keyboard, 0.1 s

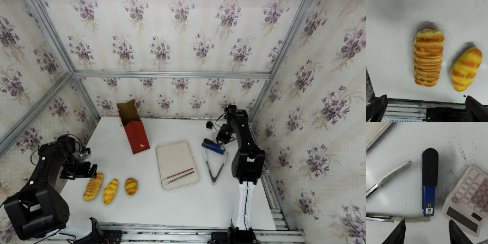R 227 748 557, -18 97 14, 45 -5 89, 54. L -471 744 326, 0 100 -2, 100 0 3, 94. Camera 873, 1 73 68, 100 -1 0

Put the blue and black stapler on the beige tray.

R> d1 f3 w1
